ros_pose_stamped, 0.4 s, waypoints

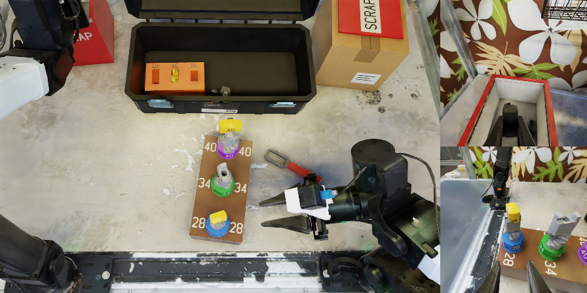R 96 -86 156, -7 95 -31, 100 8 0, 26. L 525 320 202, 92 27 -30, 28 -96 -1, 16. Camera 4 9 721, 35 -2 -94, -1 -100 2
right_pose: {position: {x: 0.0963, y: -0.0859, z: 0.1556}, orientation: {x: -0.549, y: -0.596, z: -0.398, w: 0.429}}
right_gripper: {position: 0.0260}
left_pose: {position: {x: 0.5250, y: 0.3199, z: 0.2025}, orientation: {x: -0.798, y: -0.110, z: -0.587, w: 0.086}}
left_gripper: {position: 0.0156}

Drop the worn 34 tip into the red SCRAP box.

right_pose: {position: {x: 0.0965, y: -0.0859, z: 0.1556}, orientation: {x: -0.549, y: -0.596, z: -0.399, w: 0.429}}
right_gripper: {position: 0.0264}
left_pose: {position: {x: 0.5320, y: 0.3217, z: 0.2219}, orientation: {x: -0.782, y: -0.119, z: -0.606, w: 0.088}}
left_gripper: {position: 0.0002}
